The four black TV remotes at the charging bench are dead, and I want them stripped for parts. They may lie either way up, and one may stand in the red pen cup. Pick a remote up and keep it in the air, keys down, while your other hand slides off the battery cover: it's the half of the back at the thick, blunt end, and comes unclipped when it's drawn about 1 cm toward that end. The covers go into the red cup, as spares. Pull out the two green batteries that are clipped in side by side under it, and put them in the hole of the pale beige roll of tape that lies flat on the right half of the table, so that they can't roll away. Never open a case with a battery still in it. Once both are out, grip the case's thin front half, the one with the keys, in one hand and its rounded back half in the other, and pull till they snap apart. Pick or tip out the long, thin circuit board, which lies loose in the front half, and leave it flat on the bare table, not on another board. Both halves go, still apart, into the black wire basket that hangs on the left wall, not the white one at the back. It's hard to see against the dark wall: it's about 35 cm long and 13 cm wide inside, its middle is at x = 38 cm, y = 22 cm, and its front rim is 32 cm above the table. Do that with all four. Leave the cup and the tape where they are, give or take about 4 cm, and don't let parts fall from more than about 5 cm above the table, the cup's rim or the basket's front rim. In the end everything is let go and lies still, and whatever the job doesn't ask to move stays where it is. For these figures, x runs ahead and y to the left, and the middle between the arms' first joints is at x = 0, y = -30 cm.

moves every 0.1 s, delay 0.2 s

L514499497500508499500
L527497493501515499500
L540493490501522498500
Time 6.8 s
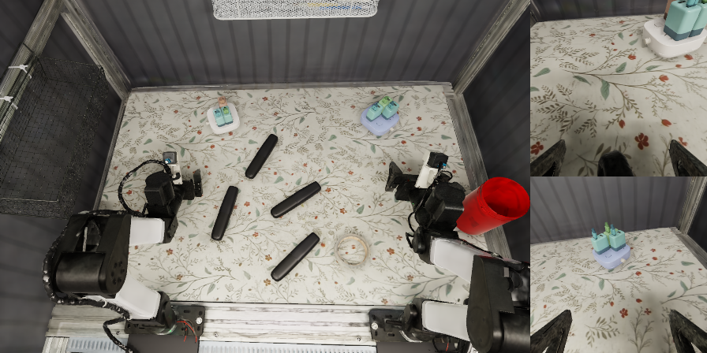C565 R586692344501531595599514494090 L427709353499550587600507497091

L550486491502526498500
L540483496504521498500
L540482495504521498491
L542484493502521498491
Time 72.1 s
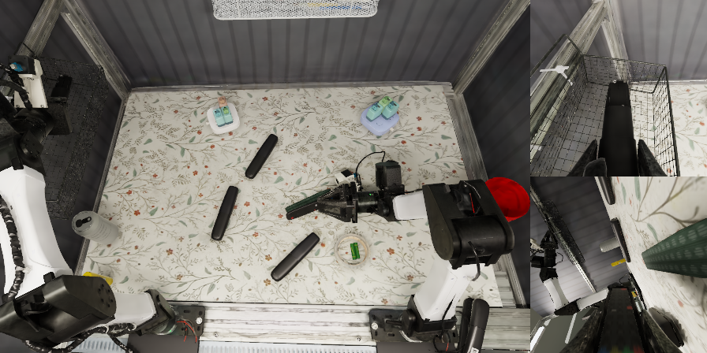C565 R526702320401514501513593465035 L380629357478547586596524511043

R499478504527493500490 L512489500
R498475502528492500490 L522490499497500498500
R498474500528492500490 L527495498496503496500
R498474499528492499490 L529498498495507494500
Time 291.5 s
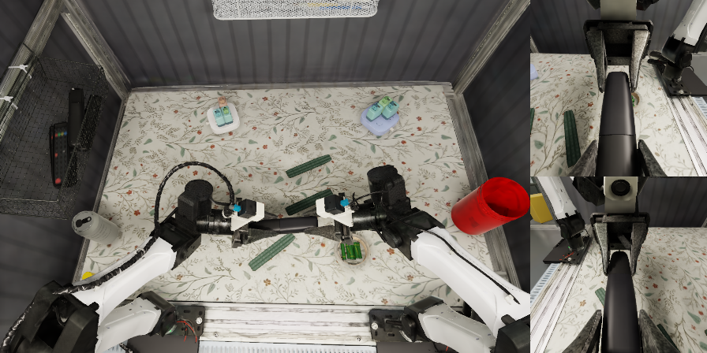C565 R514675299405530499499502600032 L498676299597526499499500400033

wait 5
R502500501 L498501500
R504500501 L496501500
R506500500 L495502500
R507500499 L493502499
R509500499 L491504499
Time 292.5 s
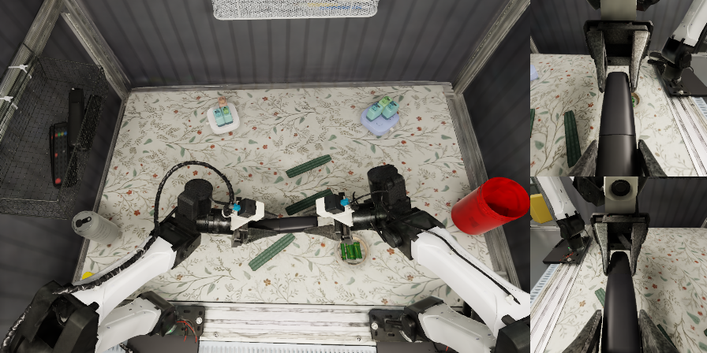C565 R514674299405530499499501600032 L498675299597525499499501400033

R511501499 L489505498
R513502498 L488506498
R514503497 L486509496
R516504497497500499490 L484510496497499502490
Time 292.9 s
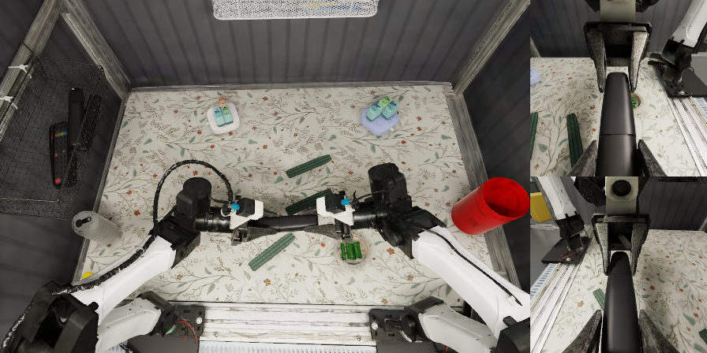C565 R514673300404530499499499600032 L498674300597524499498503400033

R517506497495500498490 L482513496496498503490
R519507497494501498490 L481515496495498503490
R520509497493502498490 L480519496494498504490
R513510494493501498490 L487516493495499503490
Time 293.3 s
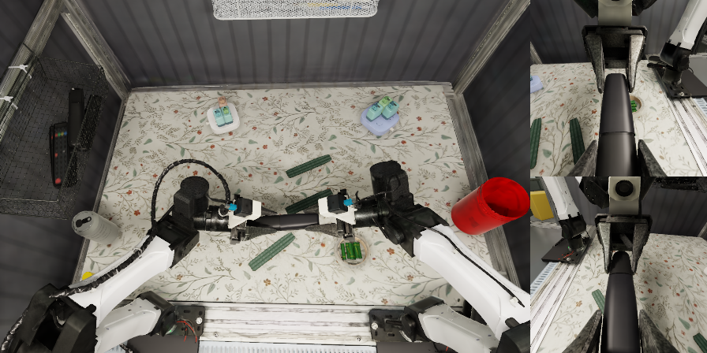C565 R515671300404529499497495600032 L496673300597523499498506400033

R505511489493498498490 L496507489
R503511491493498498490 L498503489501503500490
R503511492493499498490 L499501490501503499490
R502510492493499498490 L499500491502503499490
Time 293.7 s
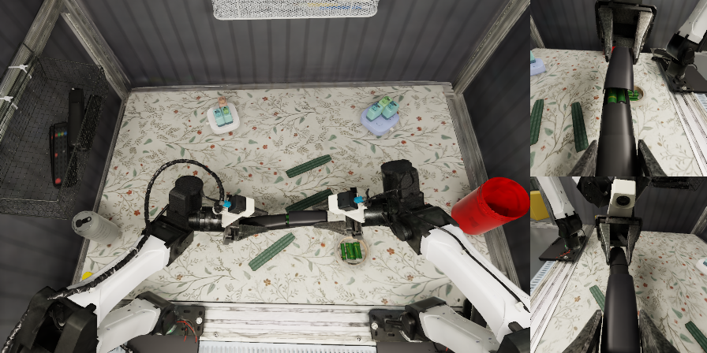C565 R519671301404529502500495600032 L492677302596527502502499400033

R502510493493499498490 L499499491502503499490
R502509494494499498490 L499499493502502499490
R502508495495499499490 L500500495
R501506497497500499490 L500501498
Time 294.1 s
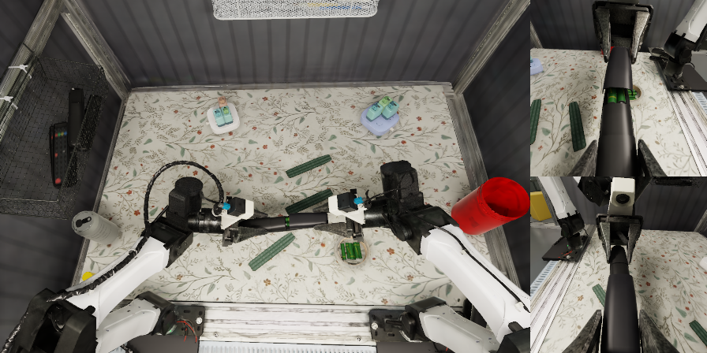C565 R519672300404530500500498600032 L492677300596527500500500400033

R500505499
R500505500
R500505500
R500504500
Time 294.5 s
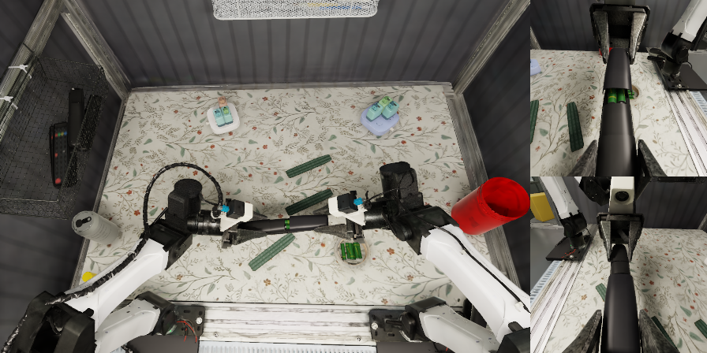C565 R520672299405530499499500600032 L492677299596526499499500400033

R500503500
R500502500
hold
hold
